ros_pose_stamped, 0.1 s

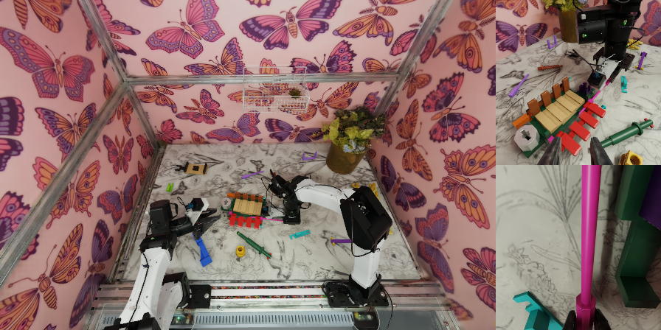R 265 -108 34, -3 -10 -99, 99 -11 -2, 12. L 225 186 184, 48 -84 -27, -87 -50 0, 28. Camera -120 61 885, 63 1 -78, -1 -100 -2
right_pose: {position: {x: 0.2651, y: -0.1084, z: 0.0342}, orientation: {x: 0.742, y: 0.668, z: -0.047, w: 0.027}}
right_gripper: {position: 0.0115}
left_pose: {position: {x: 0.2246, y: 0.1861, z: 0.1840}, orientation: {x: 0.690, y: -0.400, z: 0.521, w: 0.304}}
left_gripper: {position: 0.0281}

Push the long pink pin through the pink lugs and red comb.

right_pose: {position: {x: 0.2774, y: -0.0733, z: 0.0378}, orientation: {x: 0.735, y: 0.677, z: 0.010, w: -0.004}}
right_gripper: {position: 0.0096}
left_pose: {position: {x: 0.2245, y: 0.1859, z: 0.1842}, orientation: {x: 0.690, y: -0.400, z: 0.521, w: 0.304}}
left_gripper: {position: 0.0269}
